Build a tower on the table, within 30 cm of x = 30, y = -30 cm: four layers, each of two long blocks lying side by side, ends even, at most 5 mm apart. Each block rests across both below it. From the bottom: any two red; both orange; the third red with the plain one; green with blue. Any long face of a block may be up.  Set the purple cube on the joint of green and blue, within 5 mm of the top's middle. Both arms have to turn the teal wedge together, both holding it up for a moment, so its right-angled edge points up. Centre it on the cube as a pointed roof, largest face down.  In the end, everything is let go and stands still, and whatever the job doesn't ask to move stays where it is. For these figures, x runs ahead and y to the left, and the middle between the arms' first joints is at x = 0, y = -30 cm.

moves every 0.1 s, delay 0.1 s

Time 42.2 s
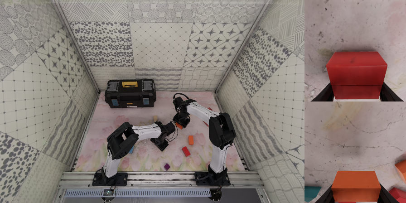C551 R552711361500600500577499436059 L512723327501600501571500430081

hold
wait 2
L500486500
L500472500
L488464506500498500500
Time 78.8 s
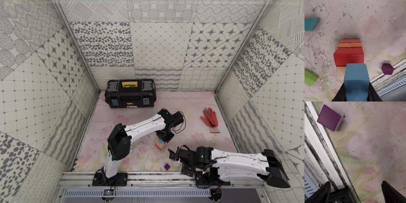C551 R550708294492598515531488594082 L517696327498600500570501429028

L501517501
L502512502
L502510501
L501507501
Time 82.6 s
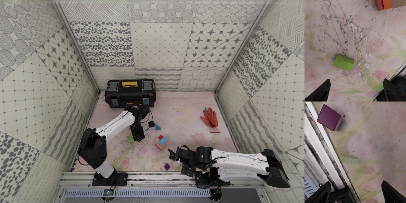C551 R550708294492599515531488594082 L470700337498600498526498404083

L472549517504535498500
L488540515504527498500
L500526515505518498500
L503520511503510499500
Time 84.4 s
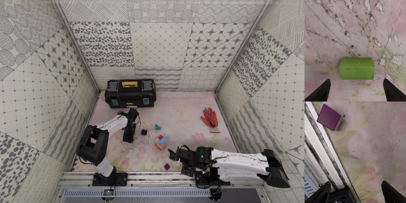C551 R550708294492599515531488594082 L463716341499600502494501400083

L500519500
L500517501
L501515503
L501510503
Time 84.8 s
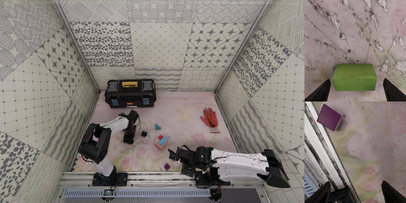C551 R550708294492599515531488594082 L462721341499600500494500400083

L501508503
L500504502
L500503501
hold
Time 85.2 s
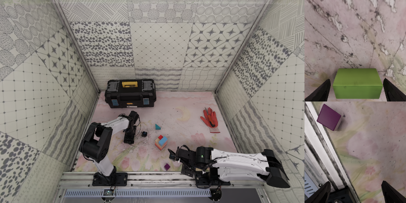C551 R550708294492599515531488594082 L463723342500600502494502400083

L499502499
L499501498
L499501498
L499501498
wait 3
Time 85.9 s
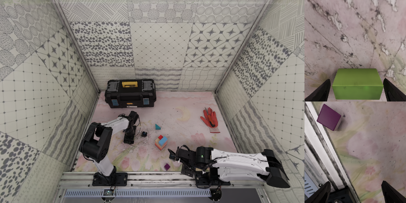C551 R550708294492599515531488594082 L462723341500600502494502400083

hold
R500500500500500500471 L500500500500500500468
R500500500500500500471 L500500500500500500468
R500500500500500500484 L500500500500500500484
L500500500500500500492
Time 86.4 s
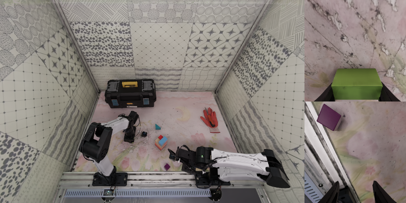C551 R550708294492599515531488594054 L462723341500600502494502400060

L500500500500500500492
L500500500500500500492
L500500500
hold
R496499500500501501500 L500486499
R491497500500503501500 L500472500
R478496499499510504500 L507459499500503500490
R464493499499517507500 L515448502502506499490
R450492500499526511500 L532443499502514499490
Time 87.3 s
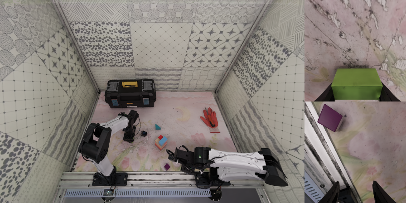C551 R545708293494599514538489592053 L464714342499600501491501400060

R442492500500533514500 L545443492501521499490
R442499501500536515500 L556446486500528500490
R445505502500536515500 L560451484499531501490
R459511504500530513500 L563459483497532502490
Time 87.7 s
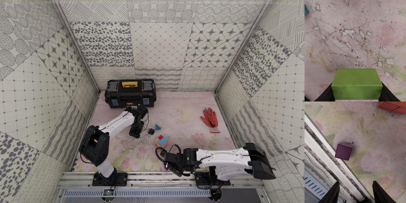C551 R532710292491598515561493579053 L482699341502600505466505406060

R470513505501524512500 L564465483497533503490
R480509505502517510500 L560472483497529503490
R487509505502511507500 L556474484498526502490
R493509504502507504500 L539487487498518502490
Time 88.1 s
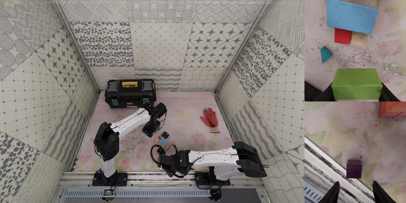C551 R526713292486598517574499567053 L505691338502600503438504422060

R496507504502505502500 L524498489498512502490
R497505504502503502500 L508504491498507502490
R498503503502503502500 L504502495499504501490
R499503503 L503499497
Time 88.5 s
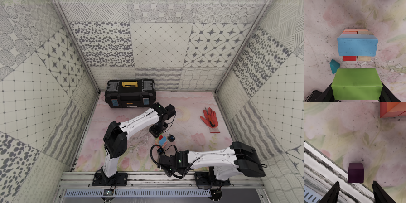C551 R525714292485597518576500565053 L510692337500600501431501428060

R500502503 L503498497
R499502503 L503498497
R499501503 L503498497
R499501502 L503498496
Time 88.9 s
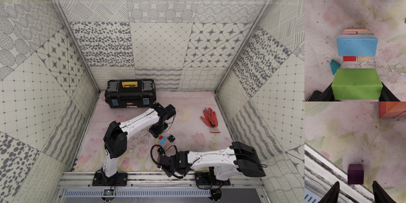C551 R525715293485597519577499564053 L510692337500600501430501428060

L503498497
L503498497
L502498498
L502498499
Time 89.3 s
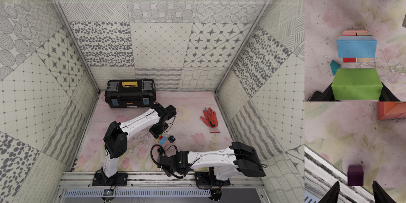C551 R524715293484597520577499564053 L511692336500600501429501429060

L501498500
hold
hold
hold
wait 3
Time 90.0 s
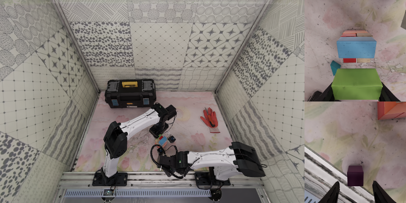C551 R525715293485597520577499564053 L511691336501600501429501429060

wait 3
R500504500 L500506500
R499509500 L500513500
R499514500 L501520499
R498516500 L501526498
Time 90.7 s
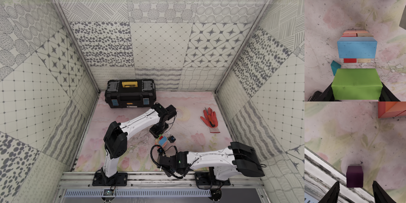C551 R525718293486597520577498564053 L511693336500600501429501429060

R497514501 L504522498
R495512501 L506517499
R494508501 L507511499
R494505501 L505509498
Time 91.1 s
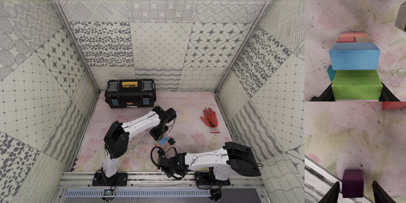C551 R526723293486597520577498564053 L512698335501600501429501430060

R495502501 L503509497
R496500501 L502510496
R498500501 L501509497
L500508498
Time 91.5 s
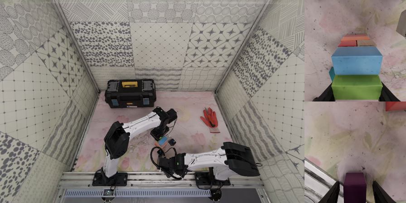C551 R525723293485597520577499564053 L513698334501600502428502431060

L500507499
L500507499
L499507499
L499507499
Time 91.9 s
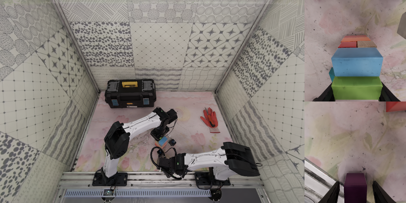C551 R525723293485597520577499564053 L513699334501600502428502430060

L500505499
L501502500
hold
hold
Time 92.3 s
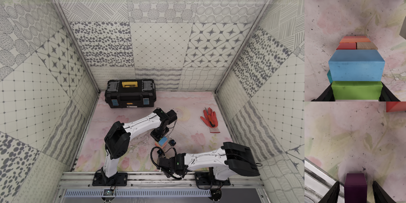C551 R525723293485597520577499564053 L513700334501600501429502429060

hold
hold
R500500499499499500468 L500500500500501500523
R500500499499500500468 L500500500500501500523
R499500499499500500483 L500500500500501500515
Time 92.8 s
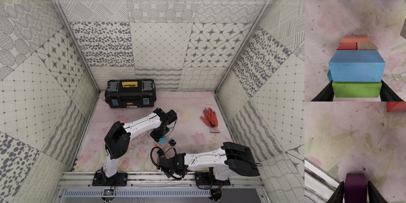C551 R524723293484597520577499564029 L513700334501600501429502429082

R500500499499500500493
R500500500500500500493
R500500500500500500493
hold
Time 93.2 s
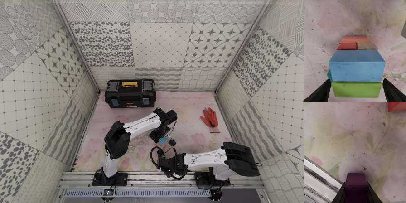C551 R524723293484597519577500564029 L513700334501600501429502429082

hold
L500486500
L500472500
R500486500 L499465507498500498500
R500472500 L497466514496500497500
R498456506 L491485528490499494500
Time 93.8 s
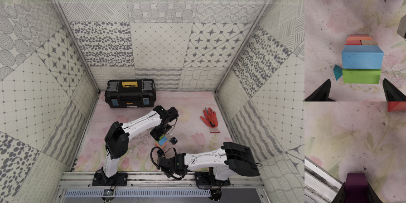C551 R526722293486597519577498564029 L516691336505600502429505430082

R494444512 L487502541485498491500
R492437527500498501490 L486515550480498485500
R495435539500497499490 L490520552478499480500
R495437551500494497490 L497527542478501476500
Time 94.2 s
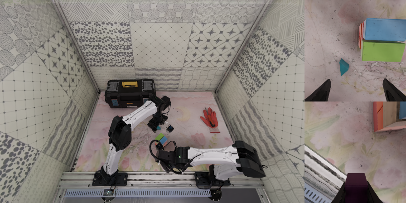C551 R520701304481596520578502563029 L510698356519597484435501424082

R495440556500492496490 L501532533478502475500
R494452558499491495490 L504532517482503478500
R494461557498490494490 L507527509486502481500
R497480541498490495490 L508516502491502485500
